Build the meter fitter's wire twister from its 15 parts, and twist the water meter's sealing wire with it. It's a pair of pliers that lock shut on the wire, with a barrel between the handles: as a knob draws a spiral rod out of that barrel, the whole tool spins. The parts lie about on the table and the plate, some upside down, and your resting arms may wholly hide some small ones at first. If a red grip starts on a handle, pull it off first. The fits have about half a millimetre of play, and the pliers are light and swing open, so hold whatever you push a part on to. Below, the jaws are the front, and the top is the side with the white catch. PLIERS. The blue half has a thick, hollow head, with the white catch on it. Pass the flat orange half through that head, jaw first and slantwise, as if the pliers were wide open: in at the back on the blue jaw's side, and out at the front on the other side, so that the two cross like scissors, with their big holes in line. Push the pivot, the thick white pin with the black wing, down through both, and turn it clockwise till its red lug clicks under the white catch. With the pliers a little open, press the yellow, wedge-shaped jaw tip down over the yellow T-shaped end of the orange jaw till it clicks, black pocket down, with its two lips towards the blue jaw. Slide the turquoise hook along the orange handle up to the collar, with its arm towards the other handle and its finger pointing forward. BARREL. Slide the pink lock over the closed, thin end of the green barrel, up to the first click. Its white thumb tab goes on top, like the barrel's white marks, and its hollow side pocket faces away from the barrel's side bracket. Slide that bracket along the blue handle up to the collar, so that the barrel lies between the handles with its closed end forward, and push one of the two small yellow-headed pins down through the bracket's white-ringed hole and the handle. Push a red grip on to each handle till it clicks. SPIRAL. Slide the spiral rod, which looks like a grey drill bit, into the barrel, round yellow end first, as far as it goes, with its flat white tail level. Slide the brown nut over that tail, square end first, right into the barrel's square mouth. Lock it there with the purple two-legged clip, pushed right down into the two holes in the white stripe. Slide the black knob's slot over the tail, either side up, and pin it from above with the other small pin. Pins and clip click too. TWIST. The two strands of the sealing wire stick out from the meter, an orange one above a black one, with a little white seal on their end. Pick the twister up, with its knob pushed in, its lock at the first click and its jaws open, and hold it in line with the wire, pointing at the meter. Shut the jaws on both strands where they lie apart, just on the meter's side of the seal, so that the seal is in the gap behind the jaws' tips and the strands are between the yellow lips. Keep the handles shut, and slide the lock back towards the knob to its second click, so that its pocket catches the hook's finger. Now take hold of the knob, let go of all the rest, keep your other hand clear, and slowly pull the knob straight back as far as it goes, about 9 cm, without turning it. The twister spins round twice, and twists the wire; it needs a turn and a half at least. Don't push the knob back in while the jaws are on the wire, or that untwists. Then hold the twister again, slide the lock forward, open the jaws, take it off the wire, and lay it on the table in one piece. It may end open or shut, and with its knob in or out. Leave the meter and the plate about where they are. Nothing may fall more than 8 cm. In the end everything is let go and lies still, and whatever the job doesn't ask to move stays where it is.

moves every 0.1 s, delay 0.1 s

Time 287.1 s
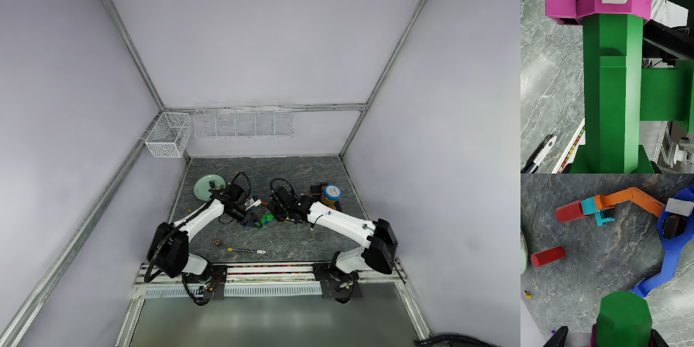C552 R511687338459583538565556448056 L498686318578554469543417464039

hold
L498502498
L498502498
L498502498
R502500499 L498502498
R504499497500500498500 L498502498
R509491493 L498502498
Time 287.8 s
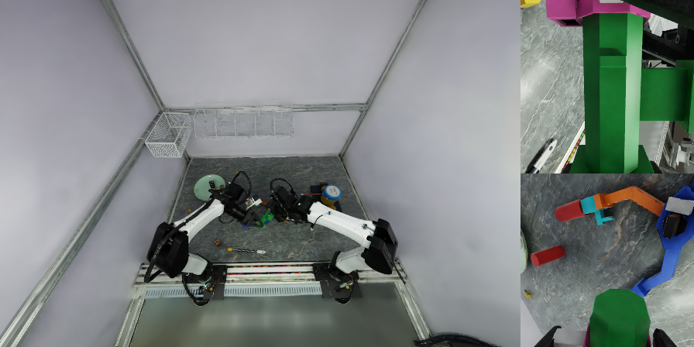C552 R511687338459583538565556448055 L498686318579554470543417464039

R514483488499499497500 L498502499
R517476487501495496500 L499502499
R518472487503491496500
R515484492505485493500 L492506500504501501490
